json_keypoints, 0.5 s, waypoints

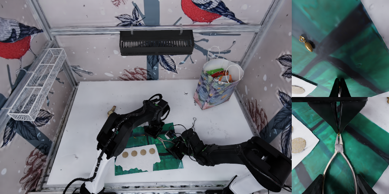R 249 -69 17, 45 55 -70, 78 -63 1, 56. L 310 8 20, -7 -10 -99, 80 -60 0, 4. Camera -123 64 886, 64 0 -77, -2 -100 -1
{"right": {"points": [195.1, -135.6, 101.2, 220.0, -45.6, 16.9, 278.7, -93.2, 17.3]}, "left": {"points": [319.0, 20.5, 138.7, 319.9, 0.8, 19.7, 300.6, 15.4, 19.6]}}

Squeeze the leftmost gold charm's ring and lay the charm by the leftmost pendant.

{"right": {"points": [194.7, -135.9, 102.7, 220.2, -46.4, 18.4, 277.8, -93.0, 18.8]}, "left": {"points": [319.1, 20.8, 136.0, 317.5, 3.8, 16.8, 301.2, 16.1, 17.0]}}
